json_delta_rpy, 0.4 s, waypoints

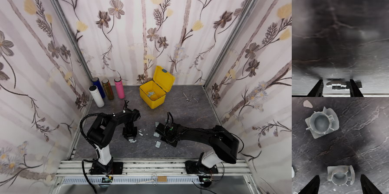R 171 -114 24, 18 -9 -98, -44 -90 0, 65. L 188 165 16, -34 -2 -94, 7 -100 0, 41. Camera -131 62 897, 63 -1 -77, -1 -100 1

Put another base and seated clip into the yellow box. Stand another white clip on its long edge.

{"right": {"position": {"x": -0.5, "y": -1.3, "z": -5.2}, "rotation": {"roll": 0.3, "pitch": -0.3, "yaw": 0.1}, "grip": 0.66}}
